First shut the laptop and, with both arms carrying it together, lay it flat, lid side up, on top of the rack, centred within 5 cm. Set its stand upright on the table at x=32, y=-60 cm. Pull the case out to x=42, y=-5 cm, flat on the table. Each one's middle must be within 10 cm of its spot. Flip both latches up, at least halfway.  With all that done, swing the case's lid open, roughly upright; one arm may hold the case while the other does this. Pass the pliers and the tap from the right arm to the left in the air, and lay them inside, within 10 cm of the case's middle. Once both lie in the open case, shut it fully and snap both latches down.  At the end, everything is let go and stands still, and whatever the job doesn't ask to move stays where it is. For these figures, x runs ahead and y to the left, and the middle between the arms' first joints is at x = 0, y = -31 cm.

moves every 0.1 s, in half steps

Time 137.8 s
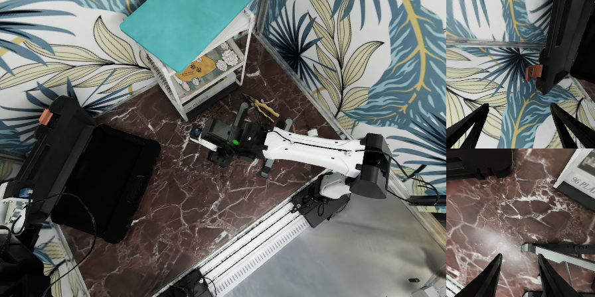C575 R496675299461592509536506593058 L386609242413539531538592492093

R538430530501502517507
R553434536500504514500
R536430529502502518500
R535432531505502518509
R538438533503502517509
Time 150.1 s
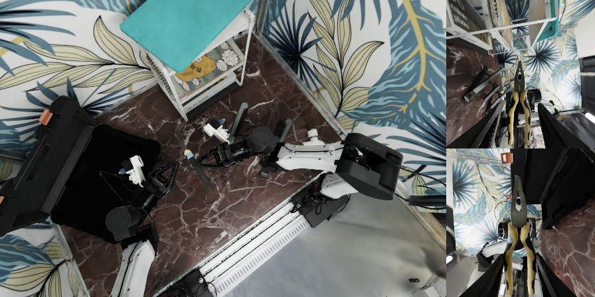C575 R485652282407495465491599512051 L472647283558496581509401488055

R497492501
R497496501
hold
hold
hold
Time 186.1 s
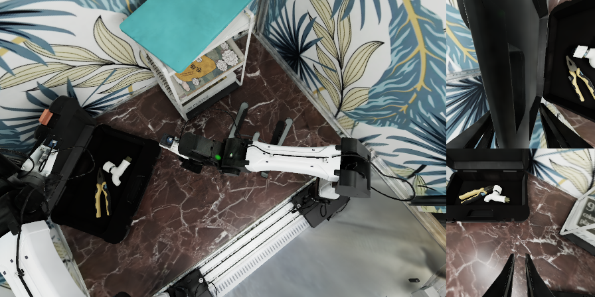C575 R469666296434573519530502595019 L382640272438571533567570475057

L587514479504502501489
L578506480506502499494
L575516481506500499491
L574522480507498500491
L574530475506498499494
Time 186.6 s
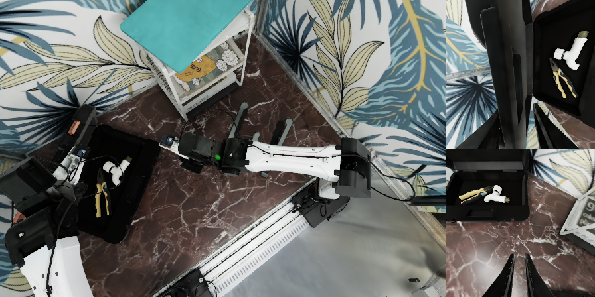C575 R469666296434573519530502595019 L396644268438571535566570475041

L576538474
L569542476
L563540477504496501500
L559546480506496502500
L555550479506494502500
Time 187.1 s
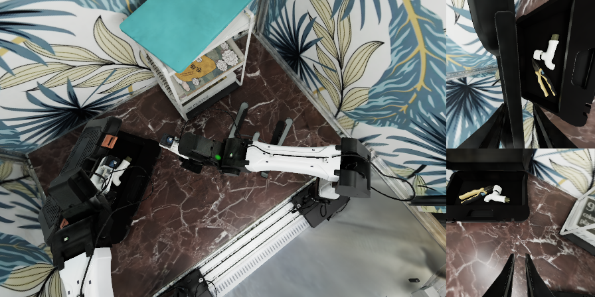C575 R469666296434573519530502595019 L410655264440572535567569473040

L549550480506494502500
L546554482509494508500
L542550485515494517500
L536544486517494521500
L531542490522494532500
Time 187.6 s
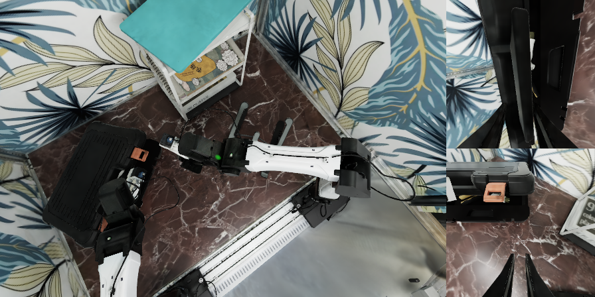C575 R469666296434573519530502595019 L421671259437570534564571471040

L523538494529494543500
L514520497527494539500
L509514501528494541500
L502502508533492541500
L499504509530492537500
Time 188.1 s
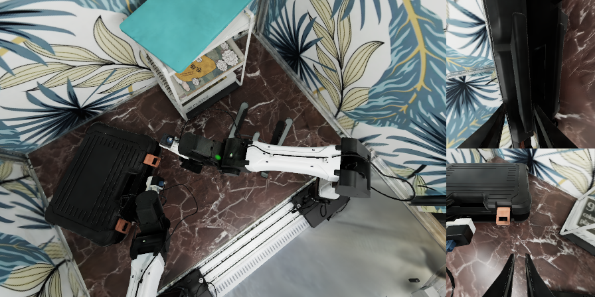C575 R469666296434573519530502595019 L426683257426554540548584475040

L497506508525492531500
L497498508522492524500
L497494508523492520500
L497490508522494517500
L498488506520494513500
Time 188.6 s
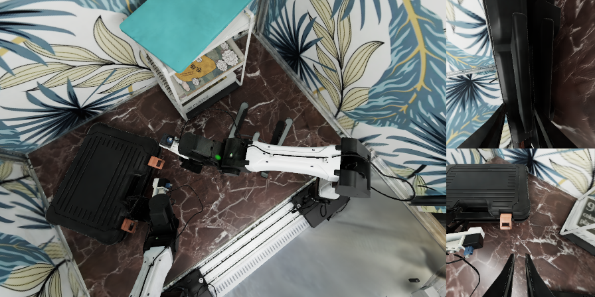C575 R469666296434573519530502595019 L427690257420544541539590479040

L498488506519496511500
L498490506516496508500
L499494504514496507500
L501498503513496506500
L501496503514498504500
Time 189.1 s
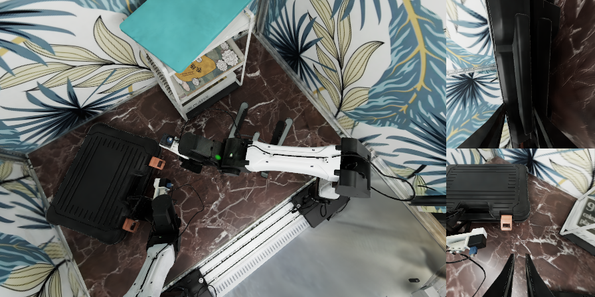C575 R469666296434573519530502595019 L426691257418540541536592482040

L501492503512498503500
L502492501511500502500
L503492502509500501500
L502492501509500501500
L502492501509500501500
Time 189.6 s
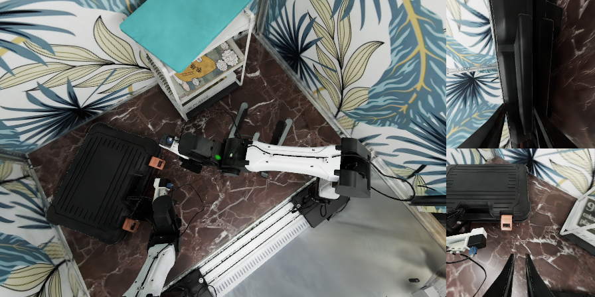C575 R469666296434573519530502595019 L426691257418539542535592484040

L502492501506500502500
L501492503
L501492503
L501492503
L499494502
L499494502
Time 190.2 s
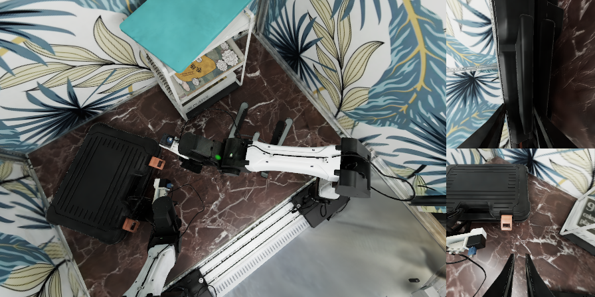C575 R469666296434573519530502595019 L427691257418538543535592485040

L501494503
L501494503
L499494502
L499494502
L501494503
L499494502
L499494502
L499496502
L499496502
L499496502
L499496502
L499496502
L499496502
L499496502
L526496493
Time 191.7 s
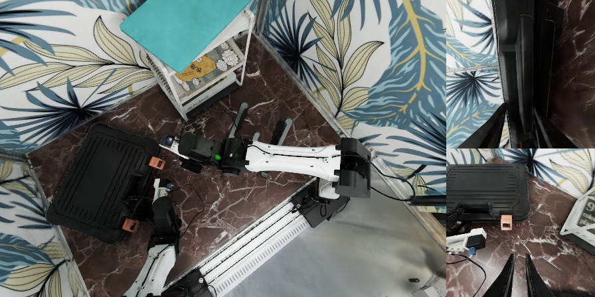C575 R469666296434573519530502595019 L427691257418537543535593485040

L551498486
L574500472507494493500
L578512456507488486500
L552534444494486484500
R492506497 L523544433493482478500
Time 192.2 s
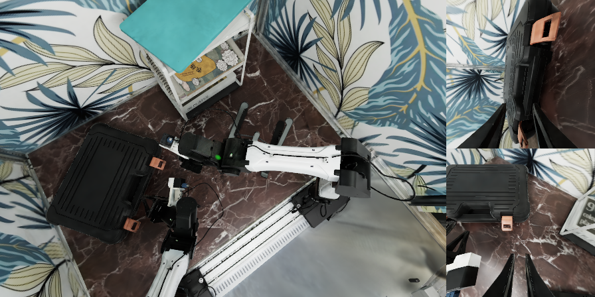C575 R469666296434573519530502595019 L442684259419533549539592502040

R483510496 L500546428496478471500
R476516493 L486538431502478465500
R471514490 L480534436505480460500
R465502491 L476538443505482457500
R461490493501504506500 L479546445504484455500
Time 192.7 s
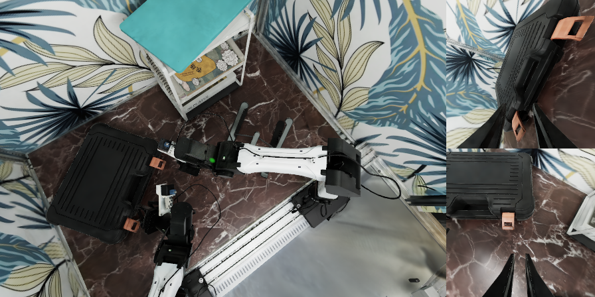C575 R467673294437576518528501596019 L439680254420538546553581525040

R459484497502504508500 L482552447502484453494
R462488496503504507500 L485554447501484452494
R465494495501504506500 L488554446501484452492
R465496495501504506500 L491550448501482452495
R463496497501504506500 L495548451502482451494
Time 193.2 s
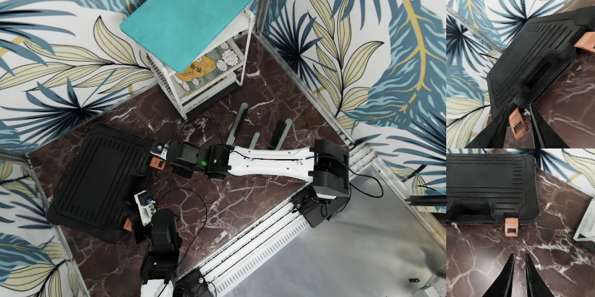C575 R461675292436575518528501596019 L433677249424547545565558550029

R463494494501504506500 L496548452502480451500
R463494494501506506500 L502548451503478449494
R463494494501504506500 L506550451503478449495
R464496493501504506500 L510554449502478446494
R465496495501504506500 L511556445502476446500
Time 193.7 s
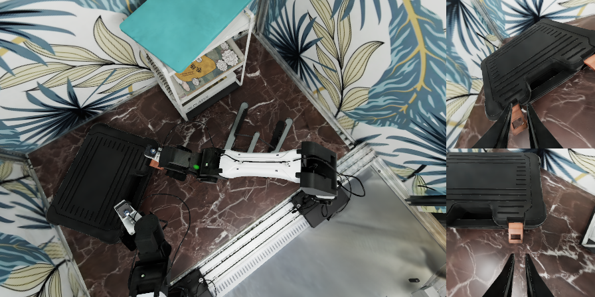C575 R456678291437575518529501596019 L430675246429555544566531569021

R473492497503504507500 L515558452493484457500
R473490497503504507500 L518558455492486458500
R473488497503504507500 L520558456489488459500
R473490497501504506500 L518556452492486458500
R473494497501504506500 L520552453492484458500
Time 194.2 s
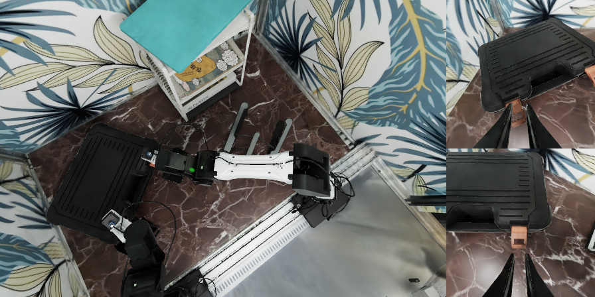C575 R453680289436575519529501596019 L429675242434561543561512578020

R473494497501504506500 L522554452492484458500
R473492497501504506500 L522554452490484457500
R475490498501504506500 L523554455488488463500
R481486499501504506500 L524554461484494470500
R484484502501504506500 L526554465480500477500
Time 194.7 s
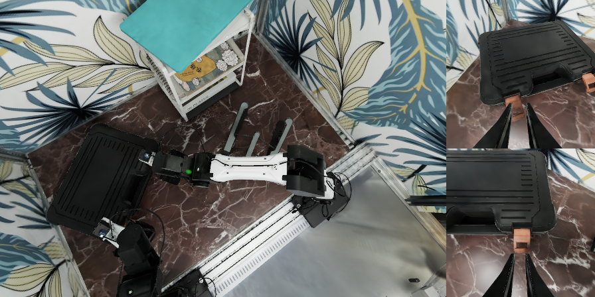C575 R451682289436575519529501596019 L429675240438565543555498584020

R486482503501504506500 L523554465476502479500
R487482501501504506500 L521552466475502481500
R487482501501504506500 L521552466476502482500
R487482501501504506500 L518546469477502484500
R490486501 L515538471480502487500
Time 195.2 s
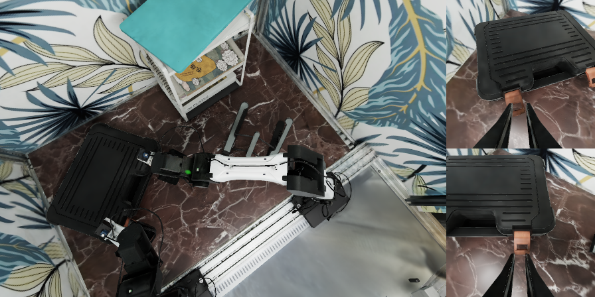C575 R450680289435573520530502595019 L431678239442571540555498583020

R493492500 L511530476484502492500
L508520481489500495500
L503512488492500497500
L503508492
L501504496
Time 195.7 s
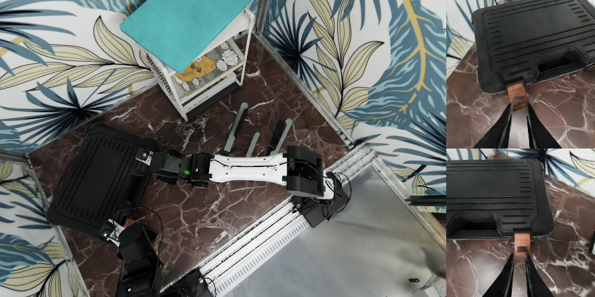C575 R449679289434573520531502595019 L432681236445575536555501583020

hold
hold
hold
R498526506501498498500 L498524503
R494552513501496498500 L497550505501496503500
R492566512 L496562507
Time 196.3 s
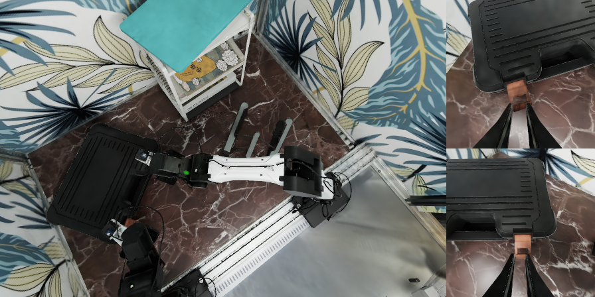C575 R448682289434572520531502595019 L432687235445577533555503583020

R497570512 L492552512505496503500
R497562508 L482532517508496506500
R493552510 L477524520510498507500
R484546513 L471522522510498507500
R479544517 L466520523508500506500
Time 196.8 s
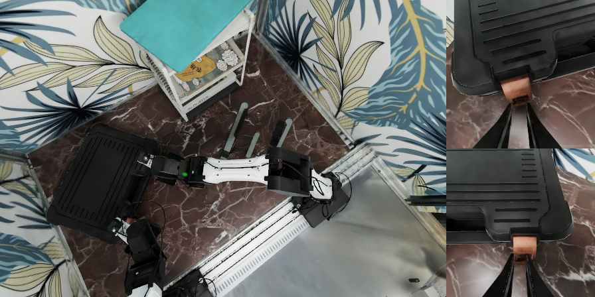C575 R446692289435573521531501595019 L430697235445577531553503585020

R471534519 L462514525509502504500
R464522522 L462506528508504506500
R471508519 L472498524508504506500
R477500516 L479494524508506506500
R493490510 L489482519508504506500
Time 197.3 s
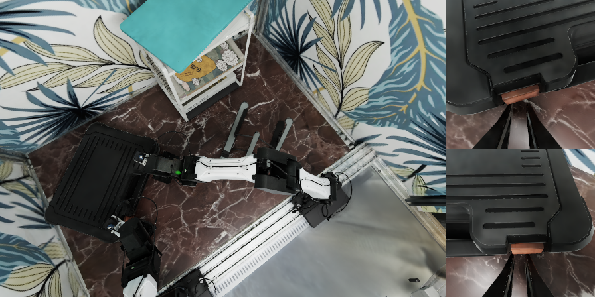C575 R441697291436574521531500595019 L426700237445578531553503585020

R501484506 L496476517508504506500
R528458497499496504512 L522448507508502506510
R554430491499496504512 L546422500508502506510
R576404484499496504516 L563406489506500506516
R576370484499496509510 L564408476501496503511
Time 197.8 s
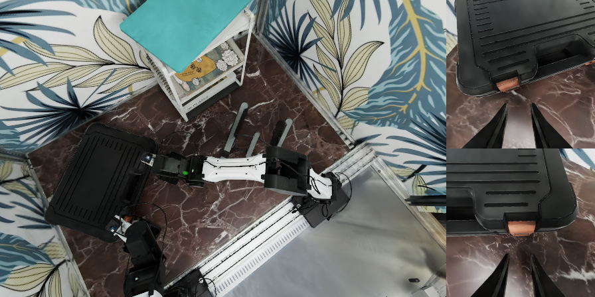C575 R449693290437575521531500595037 L434688239445573540557498582036

R549390487501496510505 L539448466492490502506
R531436490499496504500 L515482464487488501500
R521486490 L497504469487488501500
R521514490498496492500 L493502478492492502500
R520512492497496493500 L492494490498494503500
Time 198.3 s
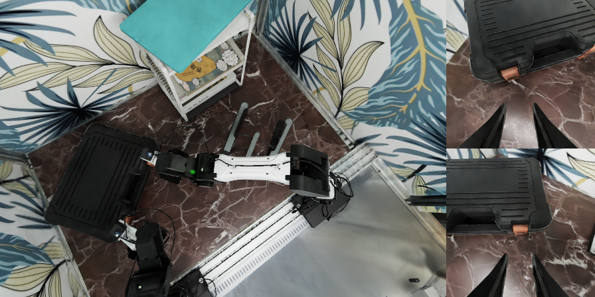C575 R452681290433571521531501595040 L438684235445576536556501583039

R520512492497496493500 L493492496
R516506494 L494490498
R508494496 L496490502
R501484498 L497492505
R500482500 L499494504
